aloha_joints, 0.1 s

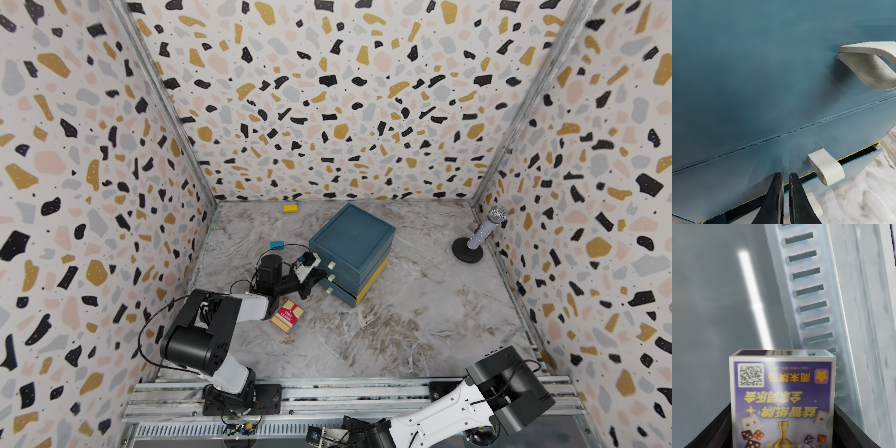R joints 112 102 57 -29 10 34, -102 39 15, 8 32 -94, 97 -24 0, 59. L joints -16 91 28 38 45 17, 323 95 107, 45 -84 -30, -88 -48 4, 7. Camera -121 67 885, 64 -2 -77, -1 -100 1
[-0.278, 1.588, 0.487, 0.658, 0.779, 0.299, 0.07, 1.948, 1.772, 0.998, -0.511, 0.183, 0.599, 0.62]

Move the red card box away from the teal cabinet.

[-0.212, 1.337, 0.370, 0.372, 0.721, 0.371, 0.18, 1.942, 1.720, 1.027, -0.619, 0.187, 0.598, 0.19]
